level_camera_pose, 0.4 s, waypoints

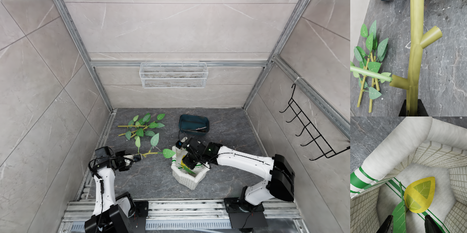R 71 768 341, -35 89 28, 61 -1 79, 37. L -236 770 360, 43 66 62, 26 57 -78, 9. Camera 902, 1 76 65, 100 -1 0
R518692335465589528561499579037 L441693340543566562526557422009

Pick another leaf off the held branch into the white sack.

R517683334445580524563522574038 L441693340543566562526557422000
